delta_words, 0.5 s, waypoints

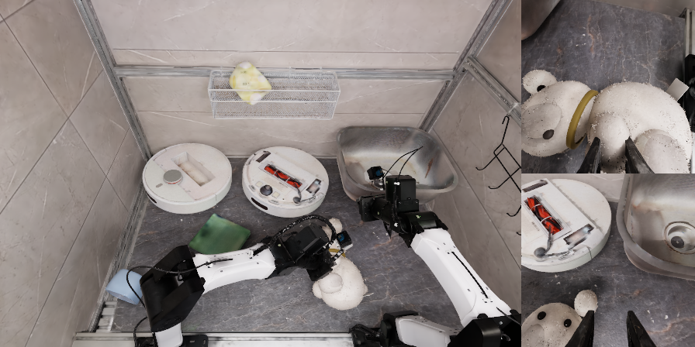R 328 707 489, -13 68 72, 98 0 18, 30. L 210 772 328, 70 68 22, 31 -2 -95, 22. Camera 926, 1 76 65, 100 -1 0

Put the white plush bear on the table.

R right 0 close 1 L right 10 down 24 away 1 ccw 1 close 22
